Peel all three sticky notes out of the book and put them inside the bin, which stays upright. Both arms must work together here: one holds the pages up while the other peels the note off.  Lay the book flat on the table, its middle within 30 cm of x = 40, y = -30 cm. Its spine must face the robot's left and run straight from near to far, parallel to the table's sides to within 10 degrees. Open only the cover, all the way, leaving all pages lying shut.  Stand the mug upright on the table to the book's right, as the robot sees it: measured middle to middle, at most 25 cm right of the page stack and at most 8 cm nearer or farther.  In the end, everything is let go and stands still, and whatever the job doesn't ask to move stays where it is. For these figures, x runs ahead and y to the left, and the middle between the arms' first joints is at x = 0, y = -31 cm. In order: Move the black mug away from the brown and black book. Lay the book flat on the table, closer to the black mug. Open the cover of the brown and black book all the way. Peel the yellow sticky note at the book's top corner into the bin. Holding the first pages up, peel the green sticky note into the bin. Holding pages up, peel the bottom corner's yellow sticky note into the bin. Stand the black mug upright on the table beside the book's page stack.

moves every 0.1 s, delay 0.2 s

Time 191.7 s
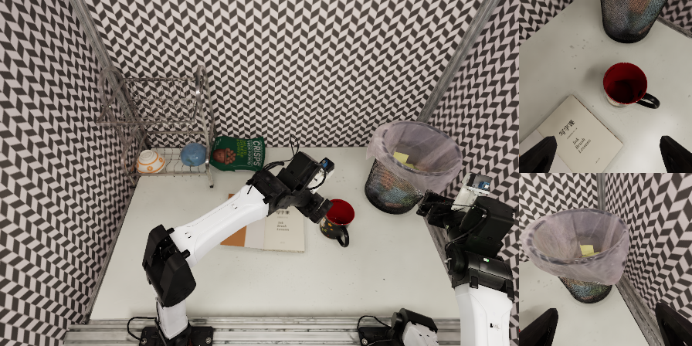C551 R619645347535536586593500462090 L538662358553574541562499422090

L500516500497500504500
L500509500498500503500
hold
L501496500
L501493501
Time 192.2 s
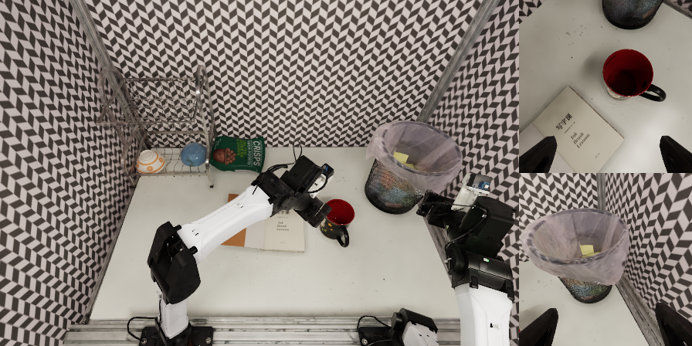C551 R619645347535536586593500462090 L537669357549579538562499422090

L502493501
L502493501
L502493501
L501494501
L501497500
hold
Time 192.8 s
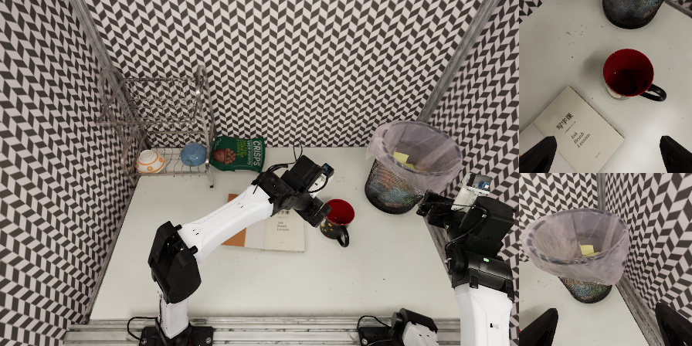C551 R619645347535536586593500462090 L537668357549579538562500422090

hold
hold
hold
hold
hold
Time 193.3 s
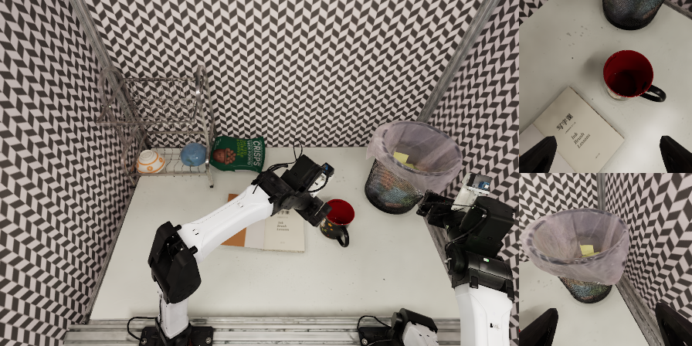C551 R619645347535536586593500462090 L537668357549578538562500422090

hold
hold
hold
hold
hold
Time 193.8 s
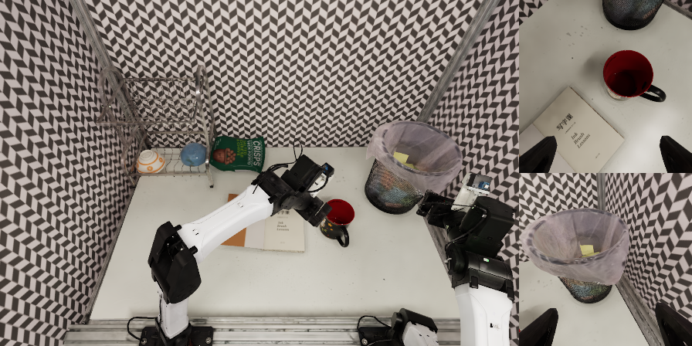C551 R619645347535536586593500462090 L537668357549578538562500422090

hold
hold
hold
hold
hold
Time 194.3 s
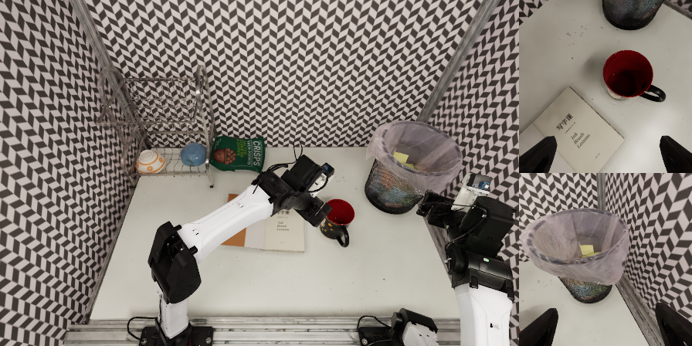C551 R619645347535536586593500462090 L537668357549578538562500422090

done
